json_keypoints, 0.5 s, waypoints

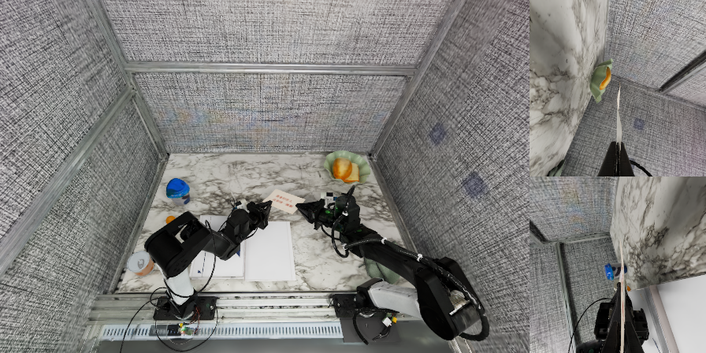R 299 -96 167, 59 75 -30, -26 -17 -95, 5. L 334 14 136, 76 -64 -10, 27 17 95, 1. Camera -141 52 868, 64 -2 -77, -2 -100 2
{"right": {"points": [228.1, -185.8, 203.5, 302.3, -93.7, 179.4, 295.6, -98.1, 155.4]}, "left": {"points": [242.1, 90.9, 147.9, 336.6, 16.2, 145.4, 330.9, 12.6, 125.6]}}

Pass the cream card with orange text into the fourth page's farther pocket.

{"right": {"points": [228.2, -185.8, 202.7, 301.6, -94.2, 176.1, 296.3, -97.6, 157.1]}, "left": {"points": [242.7, 90.5, 147.7, 339.7, 17.4, 154.1, 328.8, 10.5, 116.2]}}
